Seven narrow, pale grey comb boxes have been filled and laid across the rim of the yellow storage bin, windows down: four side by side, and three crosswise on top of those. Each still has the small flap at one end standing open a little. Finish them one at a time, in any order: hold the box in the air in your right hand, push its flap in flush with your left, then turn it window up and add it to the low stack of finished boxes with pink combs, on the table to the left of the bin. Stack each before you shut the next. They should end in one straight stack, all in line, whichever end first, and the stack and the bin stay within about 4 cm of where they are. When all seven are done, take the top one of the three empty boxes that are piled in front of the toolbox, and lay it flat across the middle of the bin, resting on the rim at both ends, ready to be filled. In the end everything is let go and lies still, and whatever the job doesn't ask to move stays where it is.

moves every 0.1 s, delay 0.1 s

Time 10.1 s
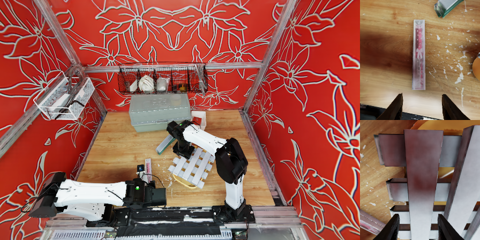C548 R501691350500600499587499450050 L455690312489582556598500519050

R501512500
R502512500
R502511499
R502508499
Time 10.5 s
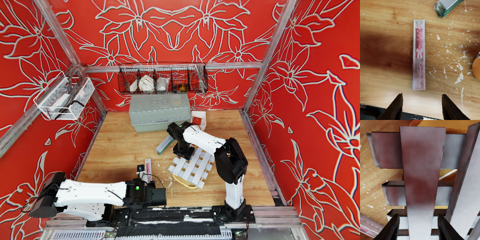C548 R501694349501600498587499450050 L455690312489582556598500519050

R501505501
R501505500
R501505500
R501505500
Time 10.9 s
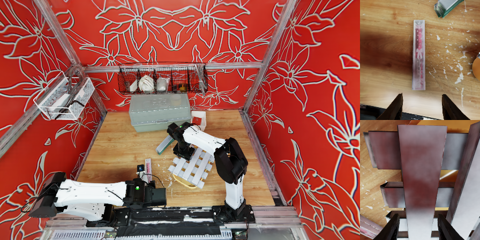C548 R501694350500600499587499450050 L455690312489582556598500519050

R501503500
R501502500
hold
hold
